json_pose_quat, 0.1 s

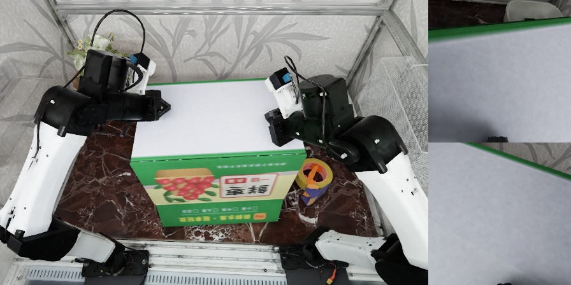R 246 -149 399, 71 41 -57, 50 -87 -1, 2. L 290 102 401, 54 -53 -65, -34 -85 41, 2. Camera -143 -19 878, 56 1 -83, -3 -100 -3
{"right": {"position": [0.246, -0.149, 0.399], "rotation": [0.122, -0.857, -0.226, -0.447], "gripper": 0.002}, "left": {"position": [0.290, 0.102, 0.401], "rotation": [0.260, 0.904, -0.093, 0.326], "gripper": 0.002}}

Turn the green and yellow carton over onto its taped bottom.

{"right": {"position": [0.267, -0.163, 0.453], "rotation": [0.190, -0.811, -0.119, -0.540], "gripper": 0.012}, "left": {"position": [0.313, 0.117, 0.452], "rotation": [0.337, 0.849, -0.033, 0.404], "gripper": 0.019}}
